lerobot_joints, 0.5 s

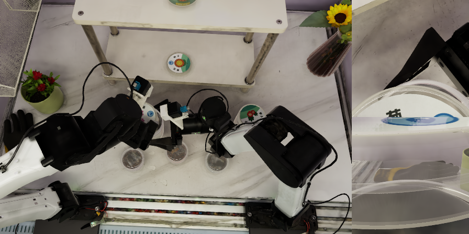R joints 43 111 37 74 -54 0, 209 80 147, -12 99 -1, 99 12 -1, 82. L joints -55 64 63 -51 -16 -19, 206 91 226, 56 -32 -77, -50 -87 0, 82. Camera -41 -5 868, 36 1 -93, 4 -100 0
{"right_j1.pos": 43.1, "right_j2.pos": 111.2, "right_j3.pos": 37.2, "right_j4.pos": 73.6, "right_j5.pos": -53.7, "right_j6.pos": 0.3, "right_grip.pos": 89, "left_j1.pos": -54.8, "left_j2.pos": 63.9, "left_j3.pos": 62.5, "left_j4.pos": -51.4, "left_j5.pos": -15.7, "left_j6.pos": -19.5, "left_grip.pos": 88}

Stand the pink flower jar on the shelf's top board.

{"right_j1.pos": 23.9, "right_j2.pos": 83.8, "right_j3.pos": 18.1, "right_j4.pos": 52.0, "right_j5.pos": -55.4, "right_j6.pos": 0.0, "right_grip.pos": 45, "left_j1.pos": -53.6, "left_j2.pos": 64.4, "left_j3.pos": 62.7, "left_j4.pos": -47.4, "left_j5.pos": -14.9, "left_j6.pos": -17.3, "left_grip.pos": 45}
